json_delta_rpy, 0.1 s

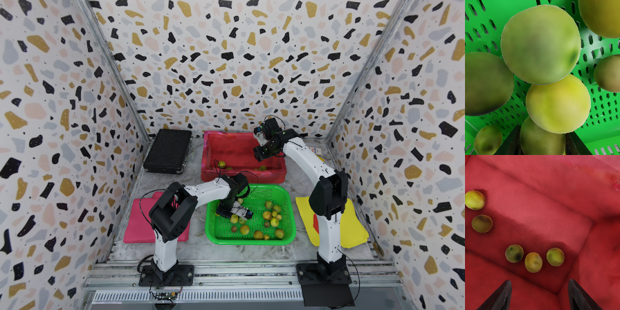R 475 -91 181, 42 19 -89, 44 -90 1, 55. L 245 74 33, 0 2 -100, -92 39 1, 43. Camera -121 69 891, 64 -2 -77, -1 -100 2

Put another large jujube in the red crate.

{"right": {"position": {"x": -2.2, "y": -0.5, "z": 3.3}, "grip": 0.59}, "left": {"position": {"x": -0.5, "y": -0.7, "z": 7.1}, "rotation": {"roll": -0.2, "pitch": -0.1, "yaw": 0.0}, "grip": 0.38}}
